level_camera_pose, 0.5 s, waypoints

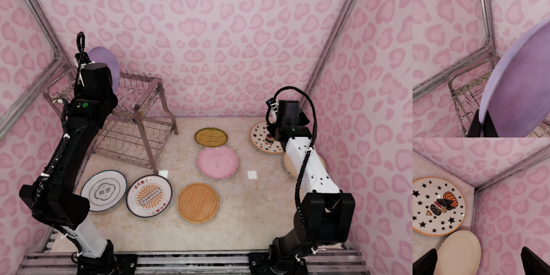R 326 601 584, 41 53 74, 73 -68 8, 94. L -425 427 601, -71 16 68, 70 19 69, 5. Camera 873, 0 77 64, 100 1 0
R582650396541553574573432508094 L394607400429516568570519569005

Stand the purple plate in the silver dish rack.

L394610398429517569571521567000
